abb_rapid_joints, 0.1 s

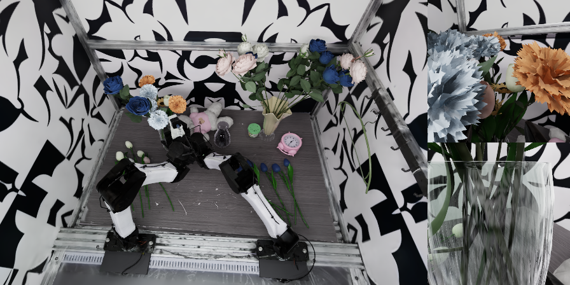R joints 42 157 111 45 -23 0, 480 214 96, 43 90 -2, 90 -43 0, 81. L joints -38 104 54 76 -68 24, 419 166 286, 85 50 15, 51 -86 -2, 46. Camera -164 -40 997, 56 3 -83, 5 -100 0
T_ROB_R: MoveAbsJ [42.3,156.8,111.4,44.9,-23.2,0.0], vmax, fine, tool0;
T_ROB_R: g_MoveTo 80.5;
T_ROB_L: MoveAbsJ [-38.5,104.0,54.2,75.5,-68.4,24.0], vmax, fine, tool0;
T_ROB_L: g_MoveTo 45.8;

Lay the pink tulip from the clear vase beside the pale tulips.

T_ROB_R: g_MoveTo 72.8;
T_ROB_L: MoveAbsJ [-36.5,100.6,51.2,72.5,-66.3,21.0], vmax, fine, tool0;
T_ROB_L: g_MoveTo 46.4;
